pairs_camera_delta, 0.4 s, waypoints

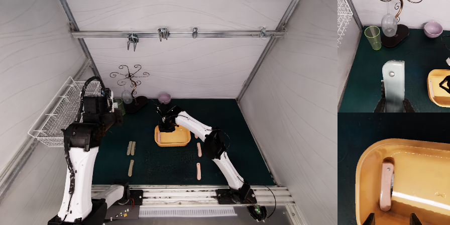R -35 124 915, -28 51 81, 95 6 29, 37. L -243 3 617, -8 -23 97, 100 -5 7, 20. Camera 879, 0 -64 -77

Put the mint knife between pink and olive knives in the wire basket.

R: position x=+0 y=+1 z=+0 rotation rx=-0.1 ry=+0.0 rz=+0.0 grip=-1 | L: position x=-111 y=-33 z=-74 rotation rx=+13.1 ry=+3.6 rz=+3.2 grip=-5
